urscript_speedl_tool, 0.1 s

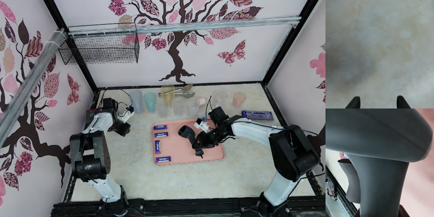R 125 812 380, -69 71 -12, 67 69 26, 34. L -247 816 491, 15 94 31, 83 5 -55, 40. Camera 886, -4 79 61, 100 5 0

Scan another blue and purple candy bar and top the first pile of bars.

speedl(in_tool([0.000, 0.000, 0.000, 0.00, 0.00, 0.00]), a=5) # right
rq_move(255) # right
speedl(in_tool([0.091, 0.108, 0.024, -0.32, 0.01, 0.60]), a=5) # left
rq_move(141) # left
